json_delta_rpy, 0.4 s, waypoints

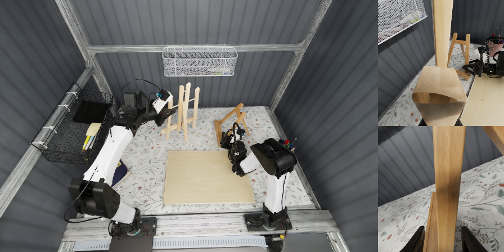R 443 -183 92, 99 6 -16, -1 -91 -42, 45. L 396 118 354, 51 -79 -35, -86 -49 -16, 11. Camera -130 55 876, 64 -1 -77, -3 -100 -1

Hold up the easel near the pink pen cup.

{"right": {"position": {"x": 5.3, "y": 0.0, "z": -3.0}, "rotation": {"roll": -0.6, "pitch": 0.1, "yaw": 0.6}, "grip": 0.00}, "left": {"position": {"x": 0.1, "y": 0.1, "z": -0.1}, "grip": 0.01}}
